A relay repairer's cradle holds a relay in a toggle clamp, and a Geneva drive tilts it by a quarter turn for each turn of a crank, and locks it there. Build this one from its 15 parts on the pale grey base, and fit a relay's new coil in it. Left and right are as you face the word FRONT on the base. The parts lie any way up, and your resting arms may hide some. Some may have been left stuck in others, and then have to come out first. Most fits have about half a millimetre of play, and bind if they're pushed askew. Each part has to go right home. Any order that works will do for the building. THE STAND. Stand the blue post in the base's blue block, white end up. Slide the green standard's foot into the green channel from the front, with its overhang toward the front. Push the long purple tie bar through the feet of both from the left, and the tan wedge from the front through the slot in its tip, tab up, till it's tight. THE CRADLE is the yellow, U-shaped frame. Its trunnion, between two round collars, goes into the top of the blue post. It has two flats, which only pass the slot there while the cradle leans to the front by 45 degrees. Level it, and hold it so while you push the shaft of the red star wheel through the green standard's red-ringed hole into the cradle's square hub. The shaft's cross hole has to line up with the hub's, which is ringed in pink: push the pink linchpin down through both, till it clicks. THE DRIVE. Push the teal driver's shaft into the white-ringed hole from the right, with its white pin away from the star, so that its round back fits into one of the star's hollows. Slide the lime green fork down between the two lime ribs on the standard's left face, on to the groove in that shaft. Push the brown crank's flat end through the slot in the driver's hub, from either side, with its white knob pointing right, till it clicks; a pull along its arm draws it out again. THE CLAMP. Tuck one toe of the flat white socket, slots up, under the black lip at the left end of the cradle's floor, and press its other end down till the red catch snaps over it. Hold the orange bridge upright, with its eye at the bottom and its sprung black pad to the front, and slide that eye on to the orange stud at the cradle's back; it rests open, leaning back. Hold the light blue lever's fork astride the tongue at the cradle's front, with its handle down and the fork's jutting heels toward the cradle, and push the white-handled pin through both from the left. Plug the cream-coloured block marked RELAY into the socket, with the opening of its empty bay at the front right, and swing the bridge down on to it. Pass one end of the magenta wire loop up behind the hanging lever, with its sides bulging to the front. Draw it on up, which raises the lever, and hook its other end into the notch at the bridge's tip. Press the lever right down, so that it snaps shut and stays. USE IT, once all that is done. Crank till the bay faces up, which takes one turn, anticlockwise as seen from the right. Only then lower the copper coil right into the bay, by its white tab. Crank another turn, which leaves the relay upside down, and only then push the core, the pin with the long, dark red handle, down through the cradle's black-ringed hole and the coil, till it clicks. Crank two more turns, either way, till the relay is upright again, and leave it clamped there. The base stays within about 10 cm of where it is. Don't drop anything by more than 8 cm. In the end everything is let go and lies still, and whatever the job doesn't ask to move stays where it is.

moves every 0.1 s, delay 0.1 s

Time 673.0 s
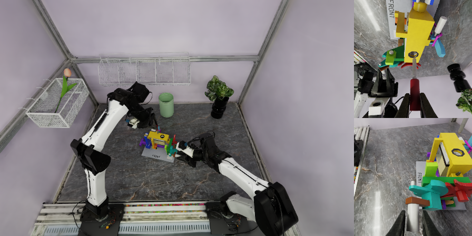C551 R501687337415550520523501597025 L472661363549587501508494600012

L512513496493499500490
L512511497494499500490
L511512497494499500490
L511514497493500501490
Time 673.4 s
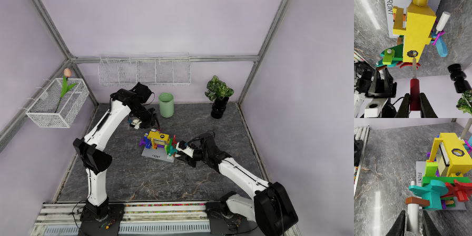C551 R501687337415550520523501597025 L474662363550587501507495600012

L509514496493500501490
L507512495493500501490
L505508494494500501490
L504507493494500501490
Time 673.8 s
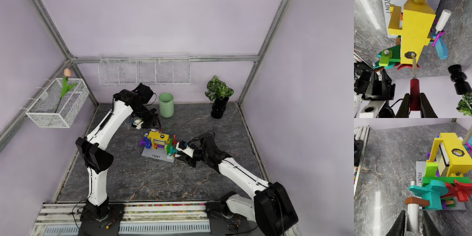C551 R501687337415550520523501597025 L476664364550587500507496600012

L504507492494500501490
L504507492493500501490
L504506493494500501490
L502504495495500501490
L500501496
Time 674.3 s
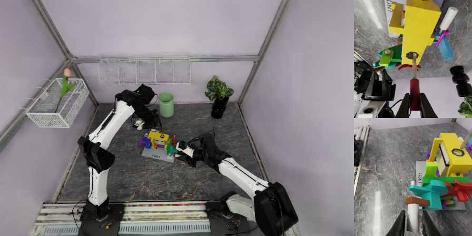C551 R501687337415550520523501597025 L477665364549587497508499600012

L499498497
L499498498
hold
hold
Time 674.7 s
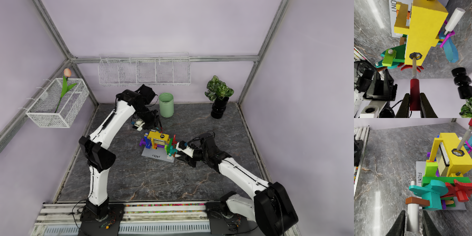C551 R501687337415550520523501597025 L477666363549587495507502600012

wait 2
L501500502502500500490
L501501504
L501501505503501500490
L502502505503501501490
L502504505
L501507504
L500510504
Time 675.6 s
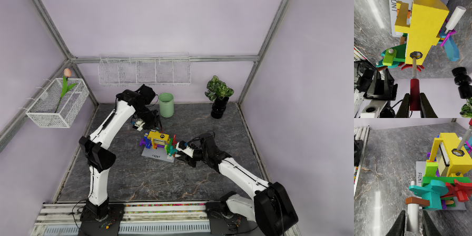C551 R501687337415550520523501597025 L477665363549587495508501600012

L499512504
L499508503
L499505503503500500490
L498502502503500499490
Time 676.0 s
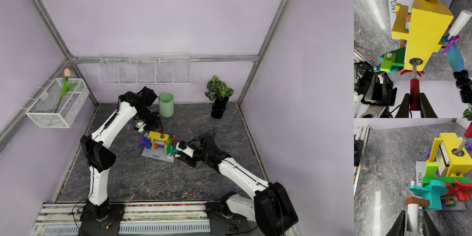C551 R501687337415550520523501597025 L478670363548587494508503600012

L498499502504500499490
L497496501504500499490
L497497501503500500490
L497497500
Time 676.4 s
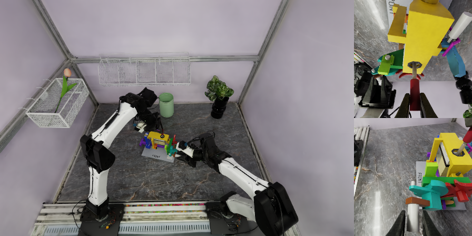C551 R501687337415550520523501597025 L478671363549587494508502600012

L497497500
L497497500
L497497501
L497497500
L497497500
L498497500
L498496501
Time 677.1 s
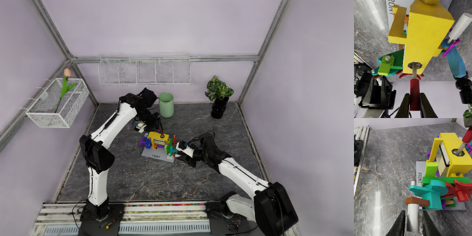C551 R501687337415550520523501597025 L478671363548587495508502600012

L499498501
hold
hold
hold
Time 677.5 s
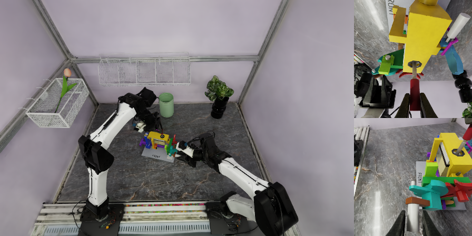C551 R501687337415550520523501597025 L477670363548587496508501600012

hold
L500501501
L500503501501501499490
L499504502
L499503503
L500501503
L500501503
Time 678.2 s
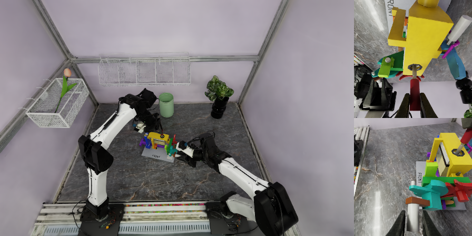C551 R501687337415550520523501597025 L477672363548588496509500600012

L500501502
L500500501
hold
L500499501
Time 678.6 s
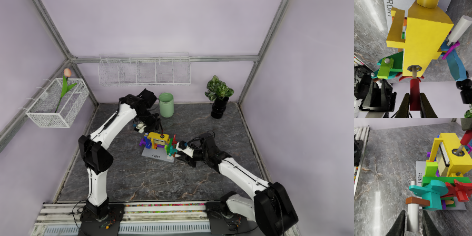C551 R501687337415550520523501597025 L477672363548588496509500600012

L500499501
L499499501
L500499501
hold
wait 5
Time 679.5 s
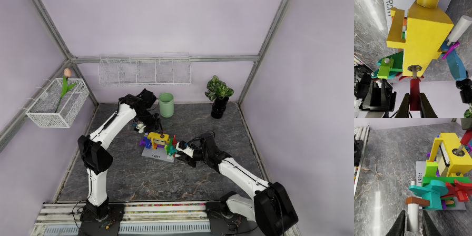C551 R501687337415550520523501597025 L477672363549587496509500600012

hold
L500502501
L499504501500500501490
L499506501
L499507502
L499508502
L499509502
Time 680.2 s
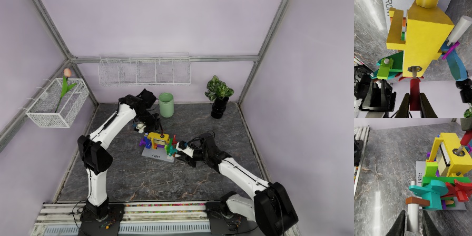C551 R501687337415550520523501597025 L477673363549587496509500600012

L500506501
L501503500499500501490
hold
hold
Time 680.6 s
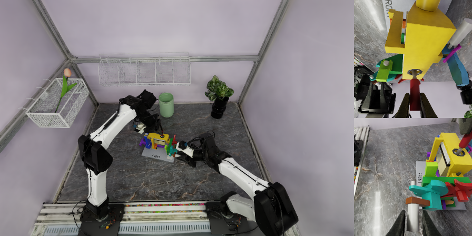C551 R501687337415550520523501597025 L477674364549587495509500600012

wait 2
L500504501
L500508503
L500512503
L499515502
L500517503499499502490
L500517503498499502490
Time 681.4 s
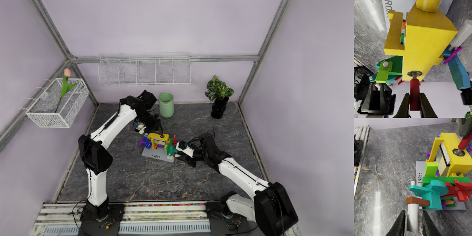C551 R501687337415550520523501597025 L477675364549587495509501600012

L501515501
L502517500
L502516500498500502490
L502513500
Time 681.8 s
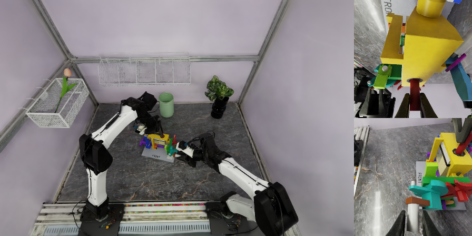C551 R501687337415550520523501597025 L477678364548587494509501600012

L501512500
L501513500
L501514500
L501514500
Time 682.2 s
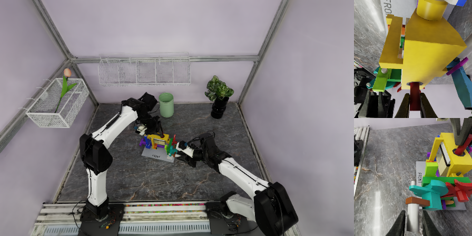C551 R501687337415550520523501597025 L477679364548587494509502600012

L500513500
L501511500
L501509499
L501508499
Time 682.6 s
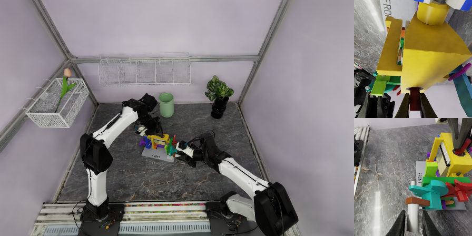C551 R501687337415550520523501597025 L477680364548587494509502600012

L501508500
L501507500
L501506500
L501505500
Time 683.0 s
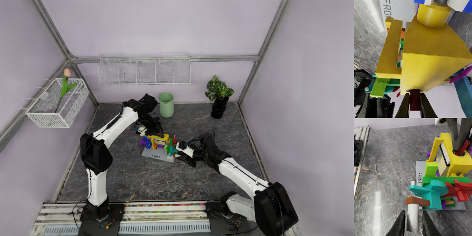C551 R501687337415550520523501597025 L477681364548588494509502600012

L501505500
L501504499
L501504499
L501503499
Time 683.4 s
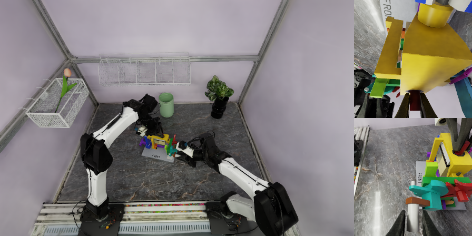C551 R501687337415550520523501597025 L477681364548588494508502600012

L500503499
L500503499
L500503499
L500503500
L500503500
L500503499
L500503500
L500503500
L500502500
L500502499
L500501499500500500515
L499499499500500500515
L495494500499500500513
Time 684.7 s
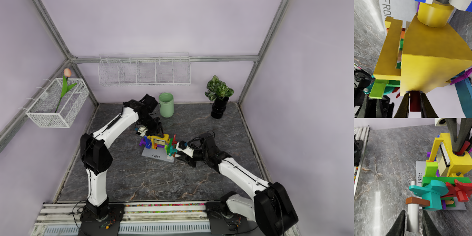C551 R501687337415550520523501597025 L478682364548588494509502600019

L489485500
L485479501
L483474501
L481473496504500502500
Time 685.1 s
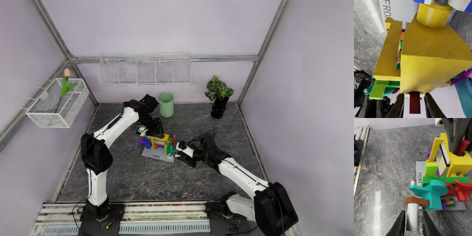C551 R501687337415550520523501597025 L477681364547588494509502600026

L479476488508502504500
L482482480514507505500
L486478478521512504500
L493476482525517502500
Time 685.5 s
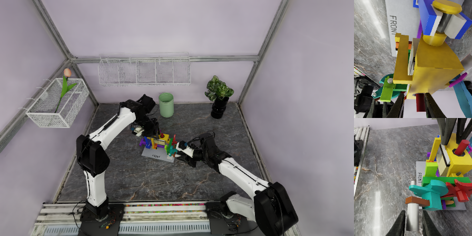C551 R501687337415550520523501597025 L472681361541591496512499599026

L495477489526519501500
L495482495525520500500
L495485498524521501500
L496485499524522501500
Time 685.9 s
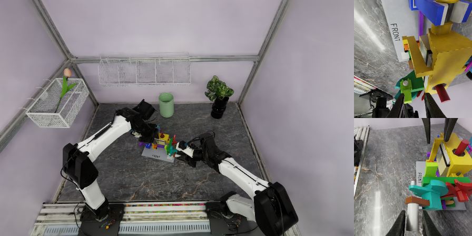C551 R501687337415550520523501597025 L470680354538592506531481593026

L498484500524523501500
L498484500524523501500
L498484501523523501500
L499484501523524501500
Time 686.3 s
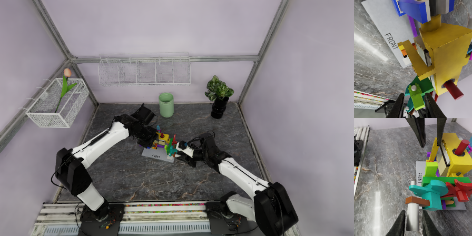C551 R501687337415550520523501597025 L470682353537592513551468580026

L500484502523524501500
L500484503523524501500
L500483503523524501500
L501483504523524501500
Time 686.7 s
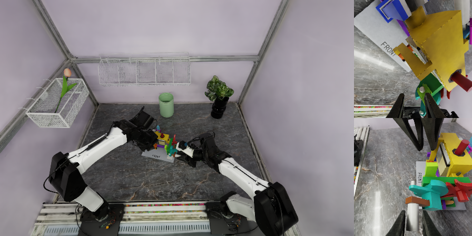C551 R501687337415550520523501597025 L469684352537591519569459560026

L501483504523525502500
L502484505523525502500
L502484505523525502500
L502484505523524502500
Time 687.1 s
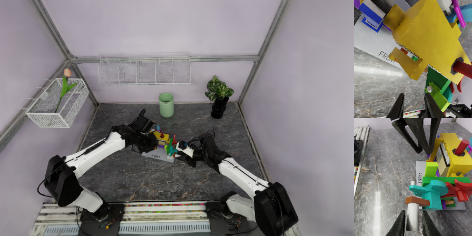C551 R501687337415550520523501597025 L470686351539589523582455536026

L503483505523524502500
L503483506524524502500
L504483506524524502500
L503483507524524503500
